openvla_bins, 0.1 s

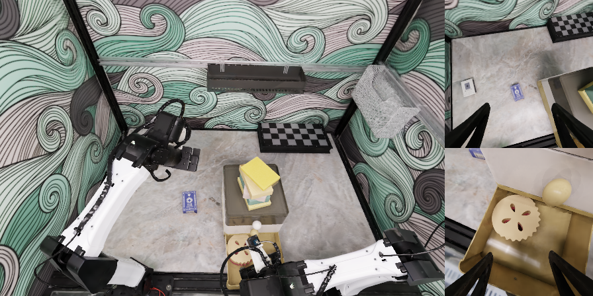R 103 375 733, -25 13 96, 91 -30 28, 84. L -128 31 729, 15 10 98, 98 15 -16, 92. Camera 877, 2 -66 -75

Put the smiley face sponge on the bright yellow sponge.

121 125 132 128 125 127 255 128 128 128 128 128 128 255
